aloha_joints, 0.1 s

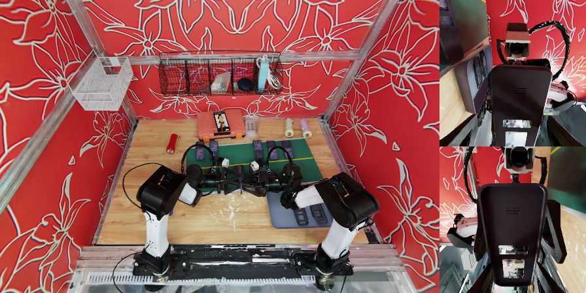R joints 25 105 31 70 -66 87, 261 -19 142, -1 100 -2, -2 -2 -100, 46. L joints -26 116 37 83 66 -97, 279 2 136, -3 -100 3, 4 3 100, 76. Camera -99 63 864, 61 2 -79, 0 -100 -2
[-0.446, 2.021, 0.651, 1.450, 1.154, -1.686, 0.81, 0.444, 1.835, 0.543, 1.214, -1.151, 1.524, 0.49]

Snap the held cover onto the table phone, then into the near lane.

[-0.441, 1.979, 0.635, 1.420, 1.143, -1.656, 0.82, 0.444, 1.835, 0.543, 1.214, -1.151, 1.524, 0.01]
